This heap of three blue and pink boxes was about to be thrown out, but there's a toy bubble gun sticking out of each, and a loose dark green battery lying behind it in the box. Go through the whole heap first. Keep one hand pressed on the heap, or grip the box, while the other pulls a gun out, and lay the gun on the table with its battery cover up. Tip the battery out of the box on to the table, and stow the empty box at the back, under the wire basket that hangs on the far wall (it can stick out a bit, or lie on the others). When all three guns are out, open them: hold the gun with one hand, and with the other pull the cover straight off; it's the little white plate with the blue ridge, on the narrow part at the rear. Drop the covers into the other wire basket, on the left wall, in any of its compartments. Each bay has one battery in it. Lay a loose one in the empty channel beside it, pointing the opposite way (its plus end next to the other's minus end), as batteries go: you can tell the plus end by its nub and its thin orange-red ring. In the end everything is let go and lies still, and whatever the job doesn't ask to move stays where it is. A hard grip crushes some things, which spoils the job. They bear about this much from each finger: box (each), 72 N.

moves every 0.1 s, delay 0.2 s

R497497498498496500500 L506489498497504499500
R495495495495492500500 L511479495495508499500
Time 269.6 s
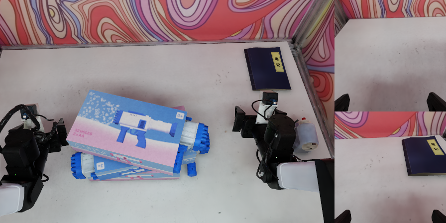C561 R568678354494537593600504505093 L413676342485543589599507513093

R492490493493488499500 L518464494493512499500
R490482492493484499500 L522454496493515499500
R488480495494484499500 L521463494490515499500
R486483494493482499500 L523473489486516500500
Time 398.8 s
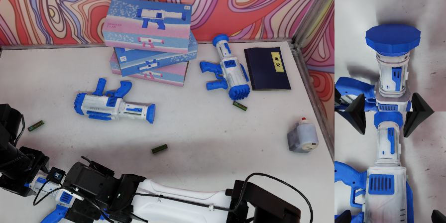C561 R446679292438577517528502596092 L419680297517598491533503594056

R500497500
R501497500
R500497500
R500497500
R500498500
R500498500
R500498500
R500498500
R500498500
R500498500
R501498500
R500498500
R497504501 L501504501
R495509501 L502508501
R493513501 L503511501
R492515501 L504512499
R492519501 L503512499
R493523501 L502513500
R494526500 L502513500
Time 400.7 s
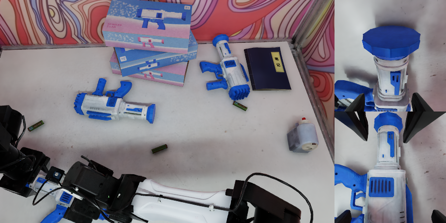C561 R445679292437575517528502596092 L419682297516598492533502595056

R494526500 L503514499
R494524500 L503512499
R495522500 L502509499
R496520499 L502507500
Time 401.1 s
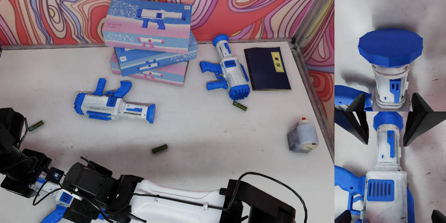C561 R444681292436575517528502596092 L419685297516598492532502595056

R497518499 L502505499
R497517499 L502505498
R498518499 L502505497
R498518499 L502505497
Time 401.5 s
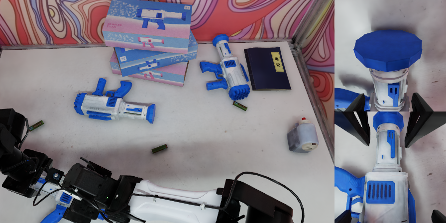C561 R444682292436575517528502596092 L419685298516598493532502595056

R498516499 L502504497
R499509500 L501502499
hold
R498496501
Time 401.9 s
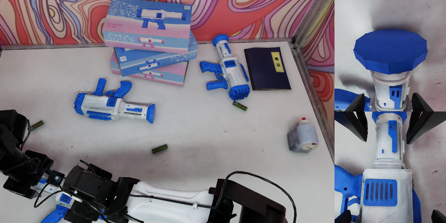C561 R444687292438577517528502596092 L419686297516598491532503595056

R498496501
R500498501
hold
hold
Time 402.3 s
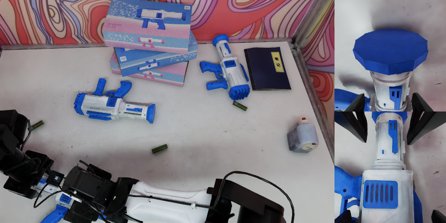C561 R443687292438576517528502596092 L419687297516598491532503595056

hold
R501499500500500500460 L500500500500500500481
R501499500500500500460 L500500500500500500481
R501500500500500500460 L500500500500500500490
R500500500500500500460
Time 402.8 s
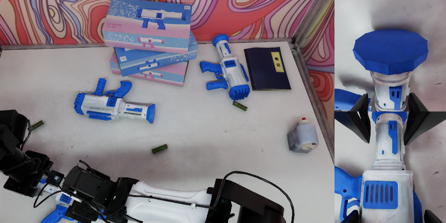C561 R443687292438576517528502596075 L419687297516598491532503595048

R500499500500500500460
R500500500500500500460
R500500500 L500501500
R500500499 L501503501
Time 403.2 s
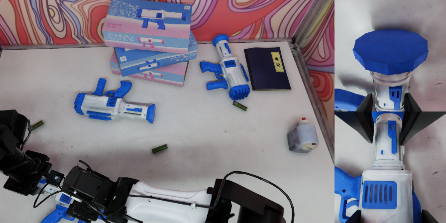C561 R443687292438576517529502596067 L419687297516598491532503595038

L501507500
R501500500 L500510500
L500512500
L500512501
L500511501
L500511499
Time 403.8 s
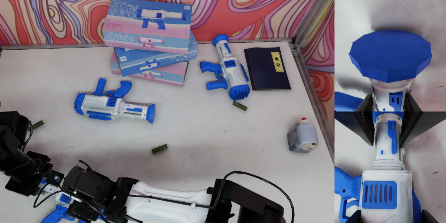C561 R443687292438576517529502596067 L419688297517598491532504595038

L500511499
L500511499
L500511499500500500462
L500511499500500500462
L500511498499500500467
L500511498499500500467
L500511498499500500467
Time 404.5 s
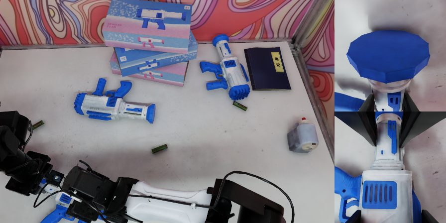C561 R443687292438576517529502596067 L419688297517598491532503595034

R506507497499500497490 L500511498
R511514496498500494490 L500511498
R516521494497500492490 L500511498
R521528492496500489490 L500511498
R524532491495500487490 L500511498
R527536490494500485490 L500511498
R526536490494500485490 L500502498
R526536490495500485490 L500494498
R527536490495500485490 L500486498
R527536490495500485490 L500478500
R526536490494500485490 L498471501
R526536490494500485490 L496465501
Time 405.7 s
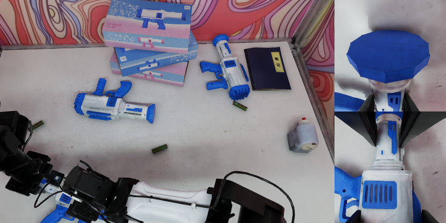C561 R443687292437576517528502596068 L419688297517598491532503595034

R528537490494500484490 L495465501
R529538490494500484490 L497466501
R529539490494500483490 L498471501
R527536491494500484490 L497477500
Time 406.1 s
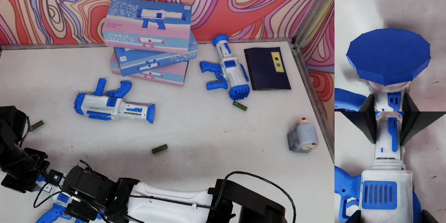C561 R443686292436574518529502596068 L418683298515598489532505594034

R523532492495500486490 L497483497
R523532492495500486490 L496483499
R523532492495500486490 L495482501
R523532492495500486490 L495482501
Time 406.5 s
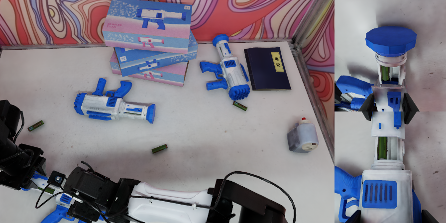C561 R444687292437575517529502596068 L418678298516598489532505595034

R523532492495500486490 L495484501
R523532492495500486490 L496486501
R523532492495500486490 L497489501
R523532492495500486490 L498490500
